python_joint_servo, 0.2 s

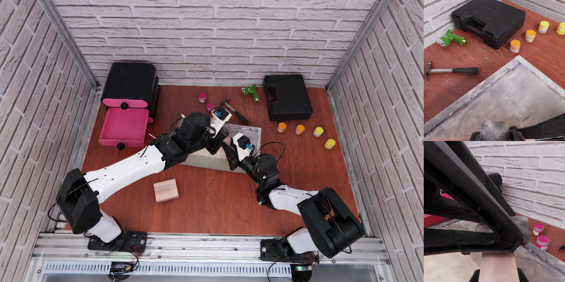R joints 31 85 23 62 -13 0, 328 -62 186, 71 70 -1, 70 -71 -1, 20. L joints -46 92 74 -13 -1 1, 343 -47 231, 60 -60 -52, -71 -70 -1, 22. Camera -94 -28 961, 48 2 -88, 6 -100 1
right.servo_j([0.547, 1.489, 0.408, 1.082, -0.234, 0.003])
right.gripper.move(0.020)
left.servo_j([-0.798, 1.607, 1.290, -0.224, -0.020, 0.009])
left.gripper.move(0.022)

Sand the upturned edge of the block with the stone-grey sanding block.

right.gripper.move(0.006)
left.servo_j([-0.865, 1.598, 1.260, -0.233, -0.060, -0.026])
left.gripper.move(0.005)
